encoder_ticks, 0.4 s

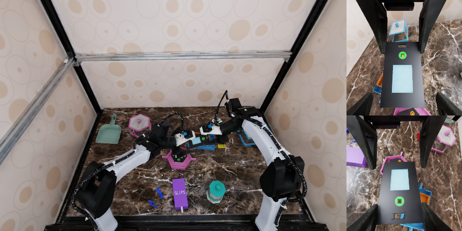R joints 13 109 107 -71 -40 -88, 378 -107 218, 6 68 -73, 95 19 26, 60. L joints -31 98 69 -2 34 37, 363 -26 196, 31 -85 -44, -94 -20 -27, 86. Camera -109 38 907, 67 2 -74, 2 -100 -1
2197,3291,3263,1236,1589,1041,60,1697,3168,2829,2023,2439,2466,86

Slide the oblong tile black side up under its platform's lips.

2196,3289,3260,1230,1584,1038,19,1697,3167,2829,2023,2439,2466,86
